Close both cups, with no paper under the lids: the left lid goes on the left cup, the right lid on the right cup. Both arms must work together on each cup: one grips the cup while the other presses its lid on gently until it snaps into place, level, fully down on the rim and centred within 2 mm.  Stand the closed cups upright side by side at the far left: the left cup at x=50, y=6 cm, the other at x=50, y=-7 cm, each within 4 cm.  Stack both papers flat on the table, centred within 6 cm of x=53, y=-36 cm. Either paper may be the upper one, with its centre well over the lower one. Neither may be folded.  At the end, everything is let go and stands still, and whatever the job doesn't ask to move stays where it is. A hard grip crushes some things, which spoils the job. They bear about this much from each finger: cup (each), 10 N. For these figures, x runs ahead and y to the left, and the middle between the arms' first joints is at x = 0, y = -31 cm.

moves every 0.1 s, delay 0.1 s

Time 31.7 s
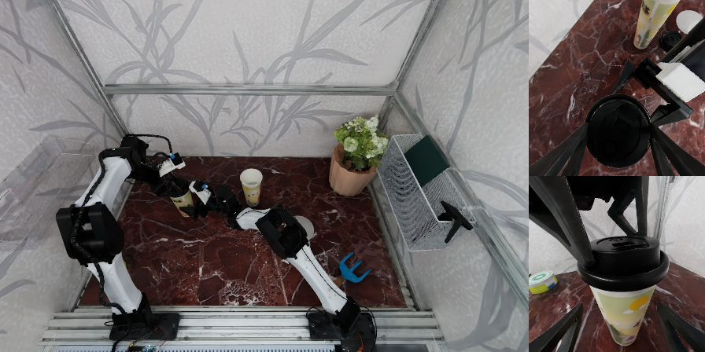C550 R426693388404507528529504596094 L419677391549583527549500413072

R536487484503500503500 L500486500
R536495480 L499483500
R539495483502502502500 L500480500
R541493485502504502500 L501478502
R544494485502505501500 L503474504504500498490
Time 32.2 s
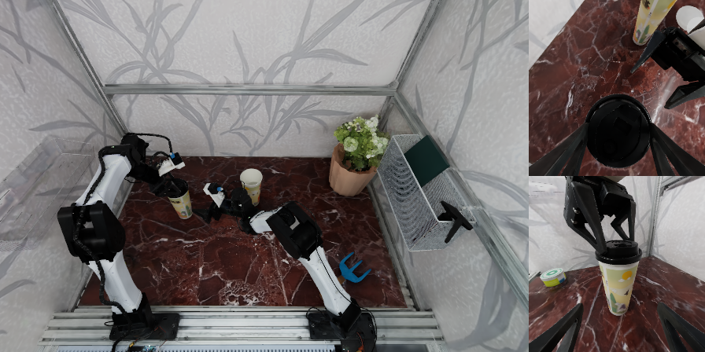C550 R439690382405506530530503595094 L418677390547585523549496413072

R531493491502504501500 L503475506506500497490
R532492494502505501500 L503475507507499497490
R536495494502507500500 L503477509507499497490
R545500491500509499500 L502476510508499497490
R535499496501508499500 L502476511508499497490
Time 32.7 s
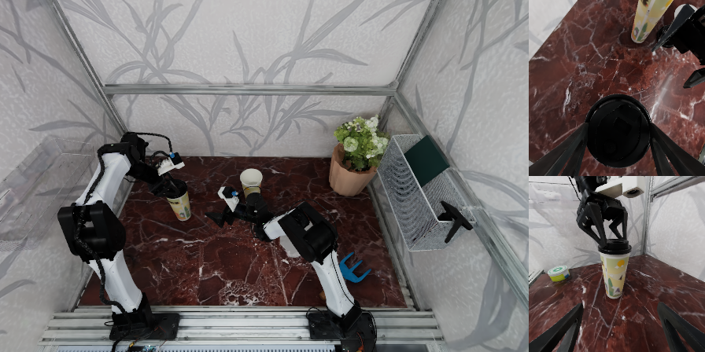C550 R453688377407506535536503593094 L418676389547586521549494413072

R535497497501508500500 L498477514508495497490
R538498496501508499500 L493477517508492497490
R546501492500509498500 L489478519508489497490
R536500495500508499500 L490478518508490497490
R535499495501508499500 L486479522508488497490
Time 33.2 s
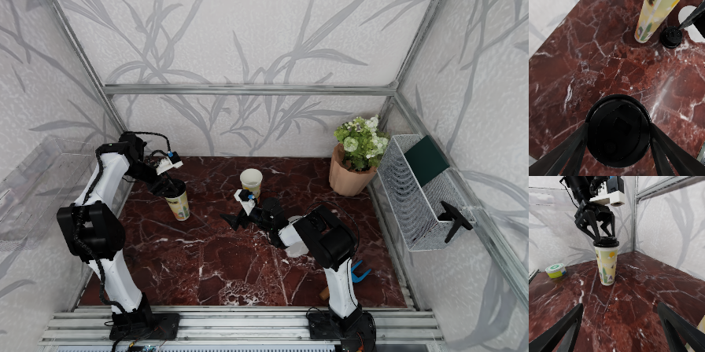C550 R469685375411507545546503589094 L416676390545586523555494416072

R537501494500508498500 L483479525509486498490
R546504491499509497500 L479480528509483498490
R536502495500508498500 L483479526509486498490
R535503495500508498500 L483478527509485498490
R537505493499508498500 L482478528509484498490
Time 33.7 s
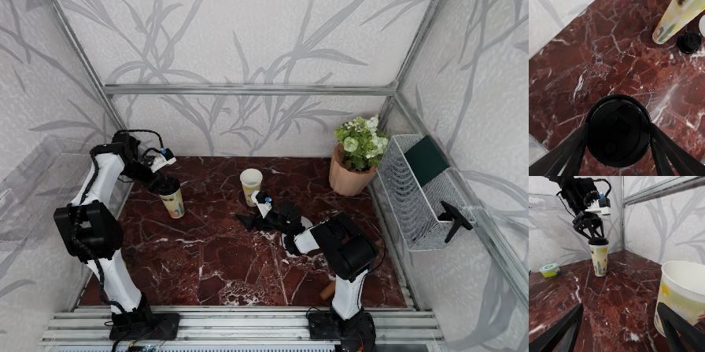C550 R482683373415507553553503585094 L410677393540587528566494425072

R545507490498509497500 L478478531510482498490
R536505494499508498500 L481478528510485498490
R534505493499507497500 L479478528510485499490
R536509491497507496500 L478479530510484499490
R544510488496508496500 L475479532510482500490
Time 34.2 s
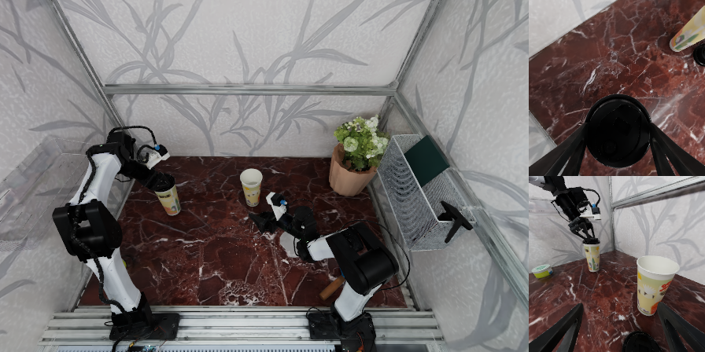C550 R497680370422508562562502578094 L403677398534587535578494438072

R535511492496506497500 L479479528510485500490
R532513490495505496500 L481480526510486500490
R533517488494505496500 L482480525509488499490
R541517485494506496500 L481480526509487500490
R532516488494504496500 L483481524509490500490
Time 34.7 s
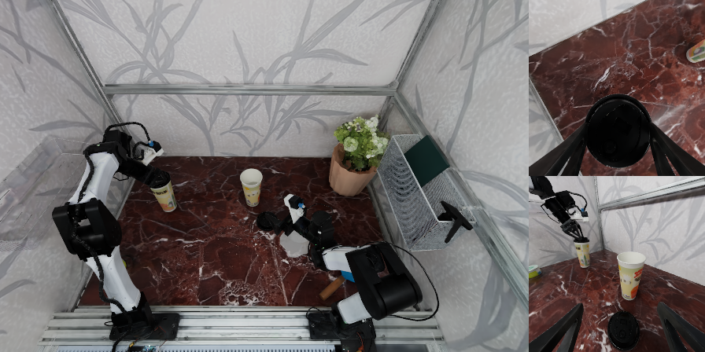C550 R512678369429508570571500571094 L398677402528587539586495449072

R530517488493503496500 L488481520509492500490
R530518487493503496500 L491481518509495500490
R533520486492504497500 L491481517509496500490
R528520487492503497500 L492481517509496500490
R520520492492502498500 L492481517509496500490
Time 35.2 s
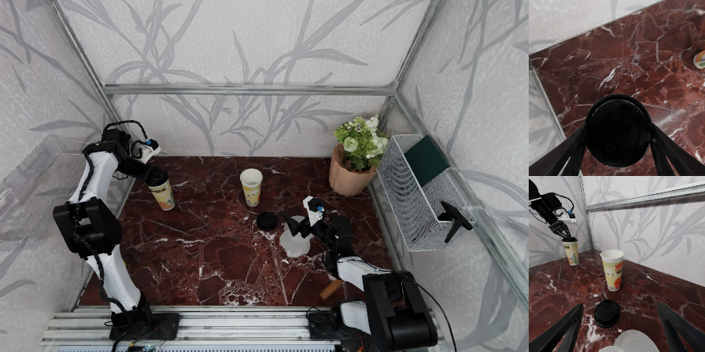C550 R528676366438508578578498562094 L396677403526588541589496454072

R515521496492501498500 L493481517509497500490
R513521499492501498500 L495481514509498500490
R511519499492500498500 L499483509507499499490
R508517499493500499500 L502488505505500499490
R503514502495499499500 L503490502503501499490
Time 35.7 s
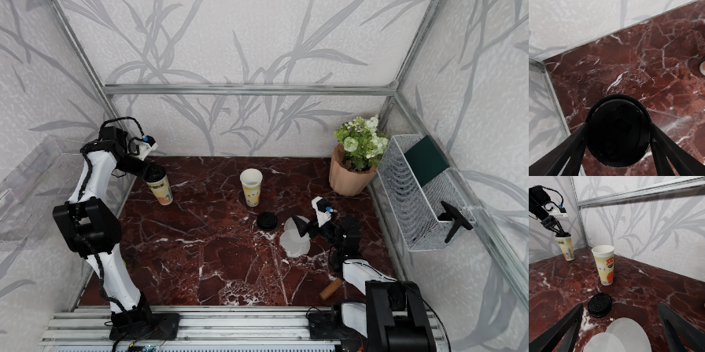C550 R534678367441513580580500559094 L393674407523585547590499457072

R499510505496499499500 L503491500
R498509508497499499500 L504493499
R498508509 L503496498
R499508507 L503497497
R500507504 L502498497
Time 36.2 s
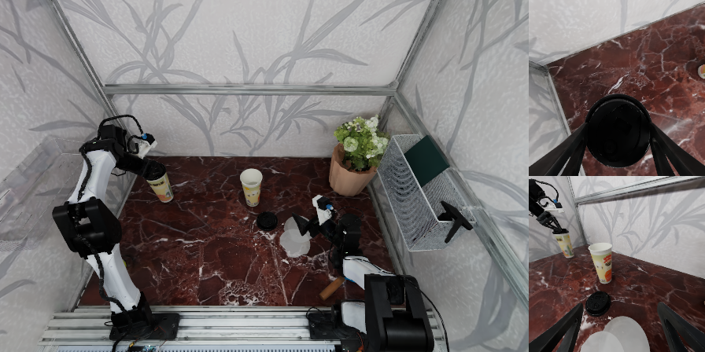C550 R534680369441515579580501559094 L394673408524584548590499457072

R500505502 L501498497
R499505502 L501498497
R499505502 L501498497
R499505502 L501498498
R500505501 L501498498
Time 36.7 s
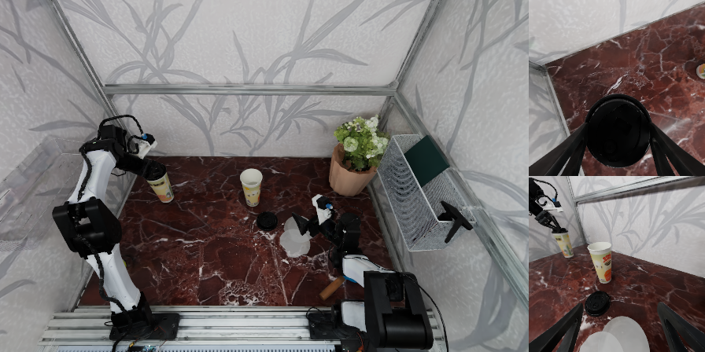C550 R534680369441515579580501559094 L394673408524584548590499457072

R500502500 L500498499
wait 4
L500503500
L500505500
L500509500
L500513500
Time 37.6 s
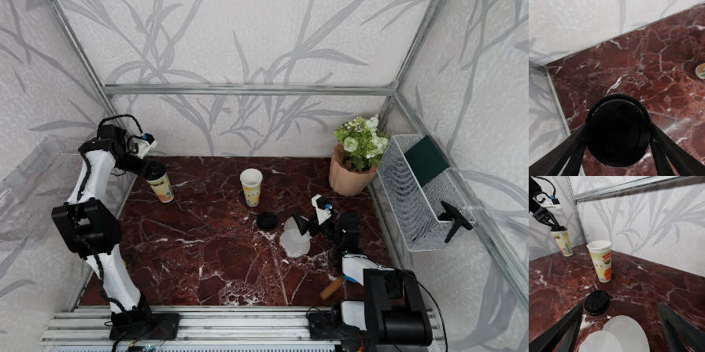C550 R534681369441515579580501560094 L394673407524584548590499457072

L500515501
L500515503
L500511504
L499507505
L499506504
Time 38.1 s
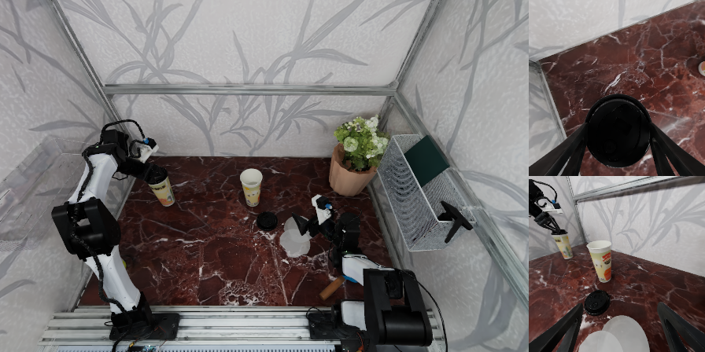C550 R534681369441515579580501560094 L394677407525585547590498457072

L500506503
L500506502
L500506502
L500506502
L500506502500500500506
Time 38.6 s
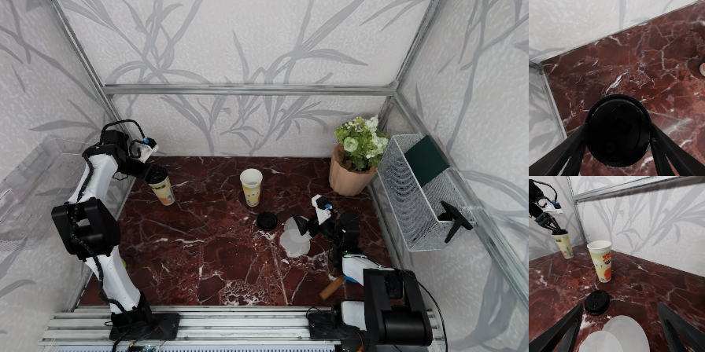C550 R534681369441515579580501560094 L394677407524584548590499457072

L500506501
L500505501
L500505500
L500505500
L499505500499499500514
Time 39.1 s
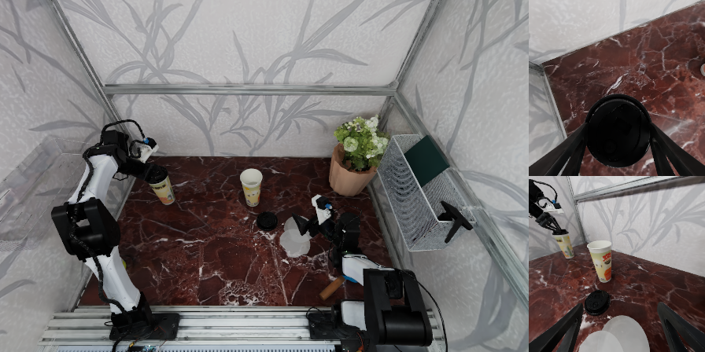C550 R534681369441515579580501560094 L394677408524584549590499456073

L500505500
L500504499499499500496
L499504498498499500488
L499504498498499500493
L499503497
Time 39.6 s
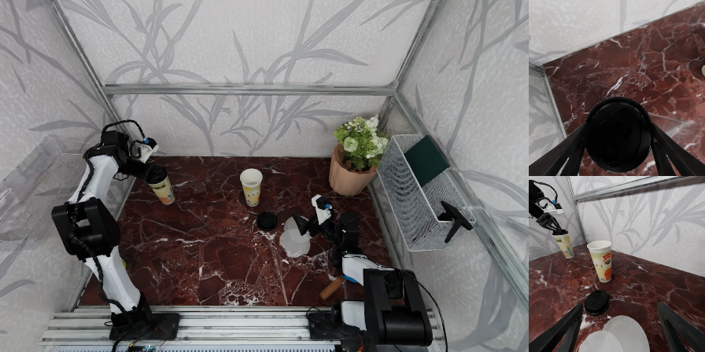C550 R534681369441515579580501560094 L394677408524583550590500456074

L499503497
L499503497
L500503498498500500507
L500503498498500500507
L500503498498500500505
L499503498
L499502499
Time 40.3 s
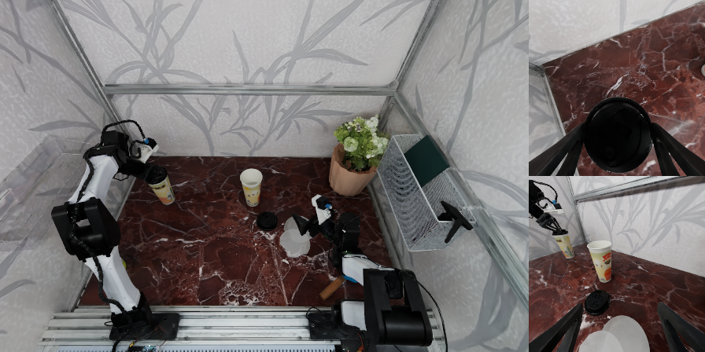C550 R534681369441515579580501560094 L394677408525583550590500456081

L499502499
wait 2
L500499500
L500496500
L500489500501499499506
L501482501503499498506
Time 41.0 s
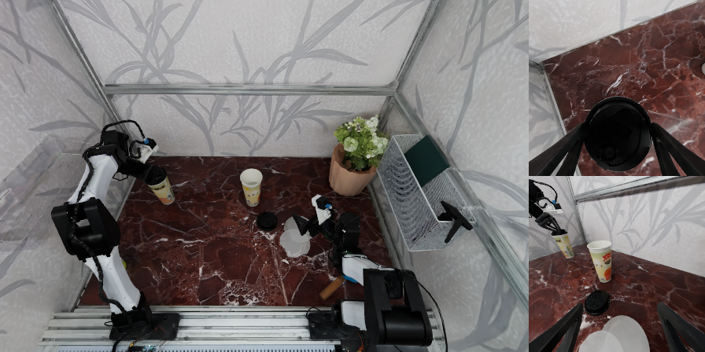C550 R534681369441515579580501560094 L394677407524584548590499457082

L502471501509496496510
L502460501515493495508
L508454495520492494505
L513447490523492494500
L522450488522496495500
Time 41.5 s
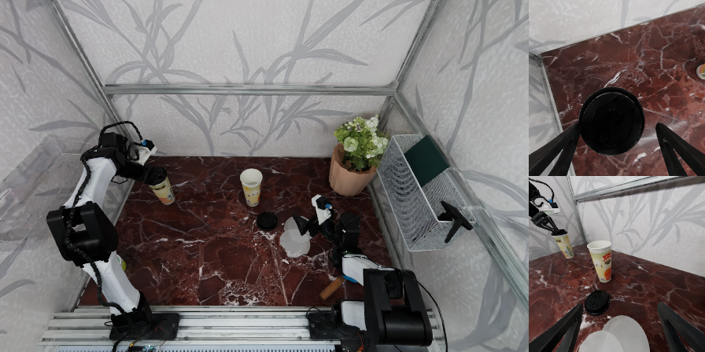C550 R534681369441515579580501560094 L395675400523583551593496464094

L530456488520500497500
L534466488516503498500
L537475485513505498500
L535477484511505499500
L534479482511504500500
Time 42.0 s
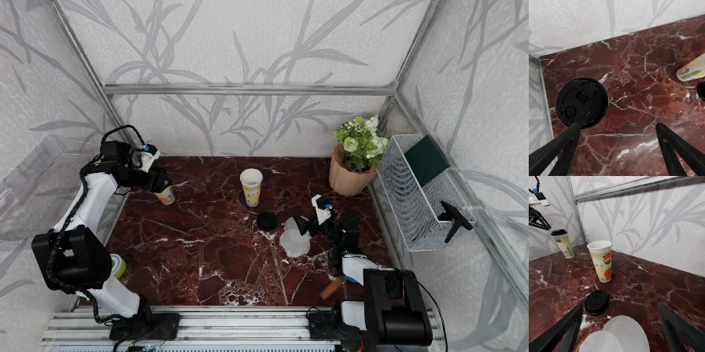C550 R534681369441515579580501560094 L407670390526579556593496462094

L525477490511503500500
L526480491511503500500
L529483493510504500500
L536488489509504500500
L542489493509505500500
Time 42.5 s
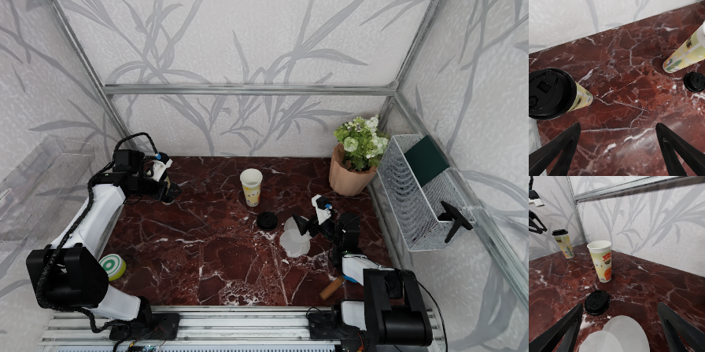C550 R534681369441515579580501560094 L418671383527580553590498457094

L542491498510504499500
L540493504510504499500
L528490507510502498500
L529489509510501498500
L533492510509502498500
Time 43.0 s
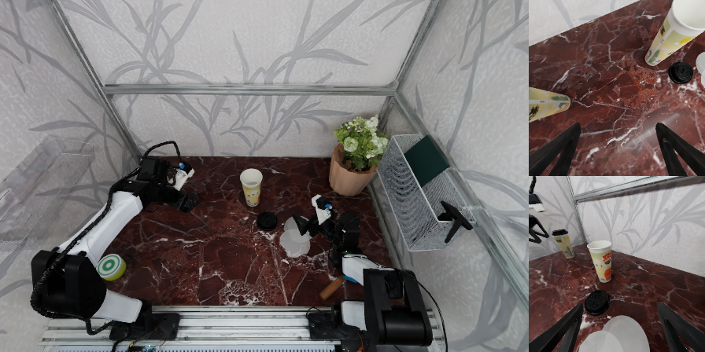C550 R534681369441515579580501560094 L434676377530582550586499449094

L539498508508503498500
L533498509508503497500
L532501509507502497500
L535501510507502497500
L542502510506503497500
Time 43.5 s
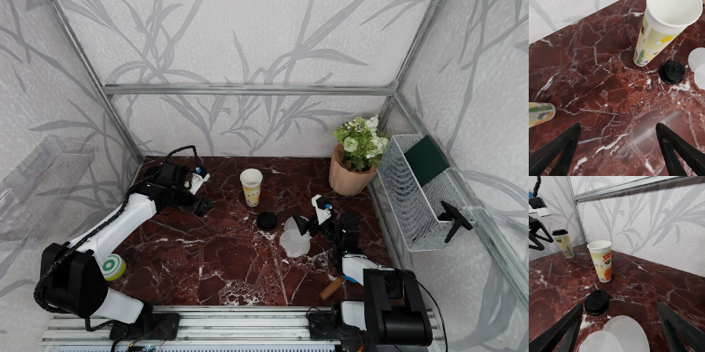C550 R534681369441515579580501560094 L446680376530583548583501445094

L536499509506503496500
L535499510506502495500
L537496511507502495500
L544498511507503495500
L539495511507503495500
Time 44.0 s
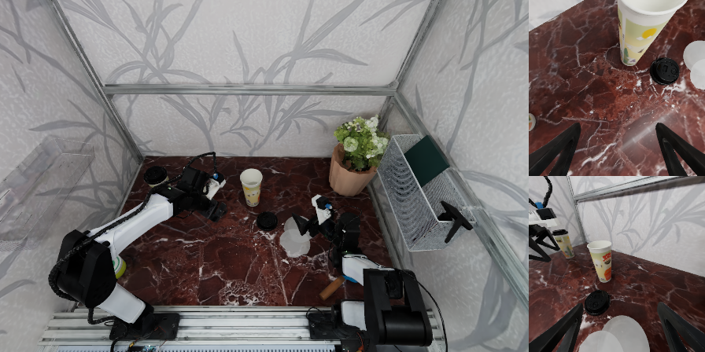C550 R534681369441515579580501560094 L460688374531585542580501439094

L540491513508502494500
L542489515509502493500
L548491515509503493500
L541490513508503493500
L542491512507503493500
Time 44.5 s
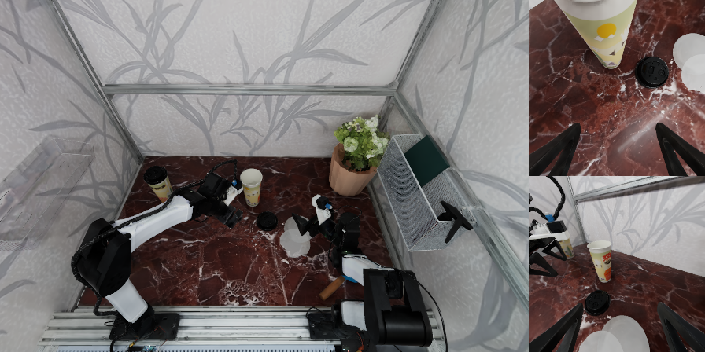C550 R534681369441515579580501560094 L472694372532587539576502435094

L544490513507503493500
L550493514507503493500
L543492512507503493500
L540492510506503493500
L536489511506502492500
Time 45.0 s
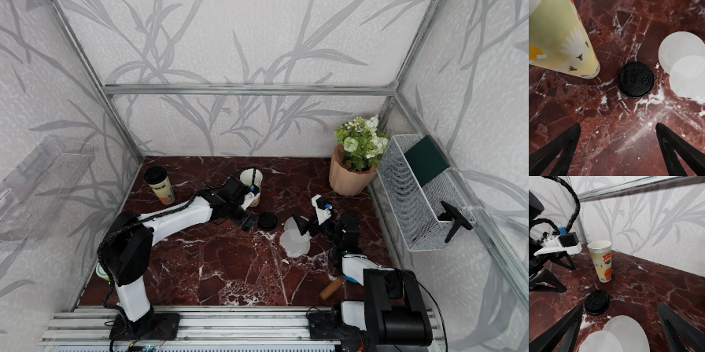C550 R534681369441515579580501560094 L486700370533588535571502430094

L537488513506502492500
L534489512506501493500
L532489510506502493500
L526487510506501493500
L523486510505501492500
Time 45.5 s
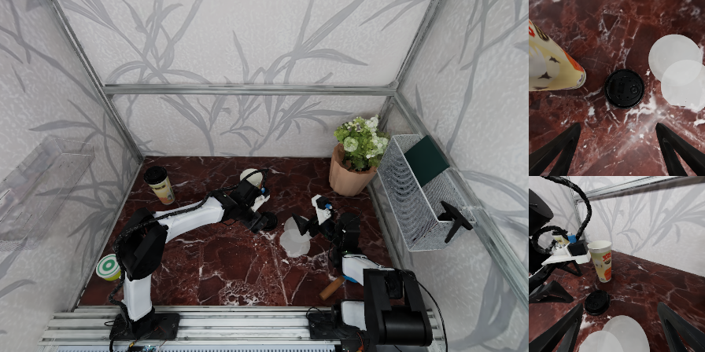C550 R534681369441515579580501560094 L494703371533588534569502428094

L522485511505500492500
L523486511505501492500
L523487509505501493500
L523488508505501493500
L521487509505501493500
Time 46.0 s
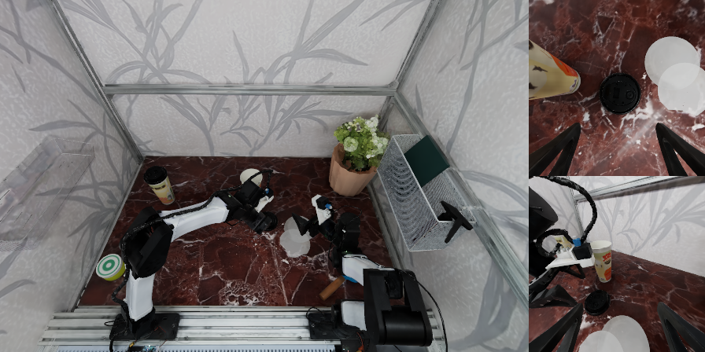C550 R534681369441515579580501560094 L497704371534588534569501427094

L518485509505500493500
L515484510505500493500
L514483510505500493500
L514484510505500493500
L514484509505500493500
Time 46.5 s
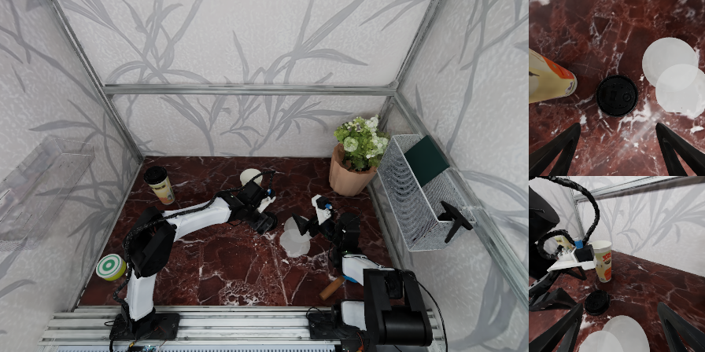C550 R534681369441515579580501560094 L498704371534588534569501427094

L512487508505500493500
L510490506503500495500
L506493504502500496500
L504495502
L501498500
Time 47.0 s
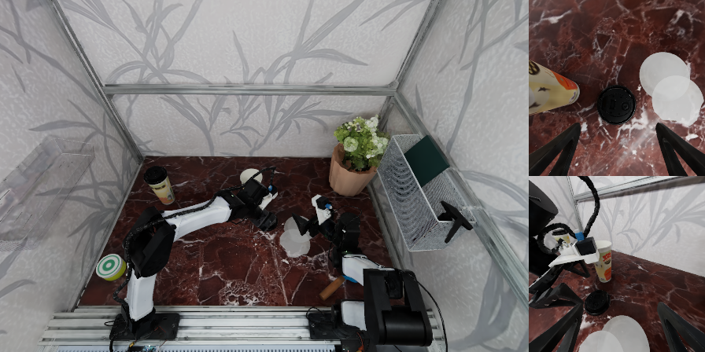C550 R534681369441515579580501560094 L501701374538584538569501428094

hold
hold
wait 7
L500504501500500501495
L501507502500500501495
L504517507500500501495
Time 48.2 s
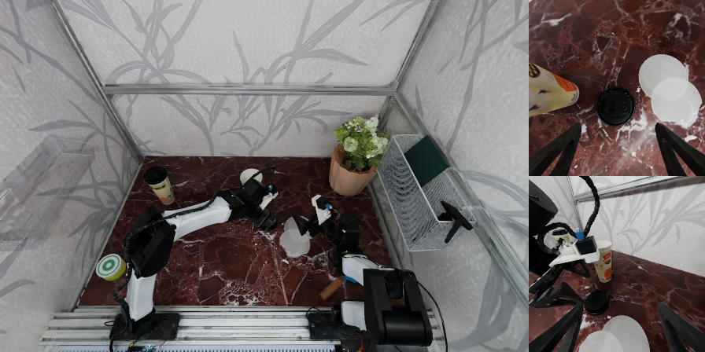C550 R534681369441515579580501560094 L502700374539584538569500428090

L507527511500500501495
L509536513
L509537512
L508527511
L507518510
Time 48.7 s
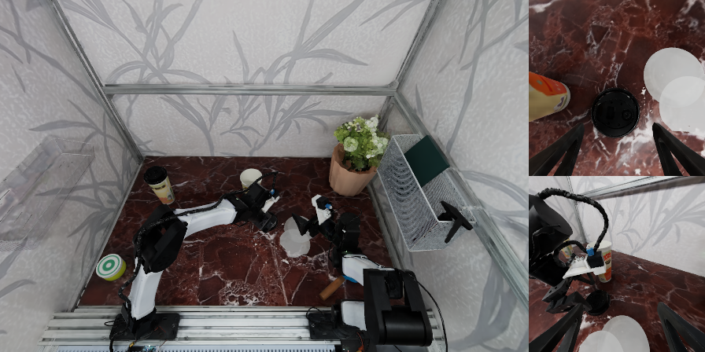C550 R534681369441515579580501560094 L503711376538585536569500428085

L506515508
L505516507
L503516505
L500519503
L500520501
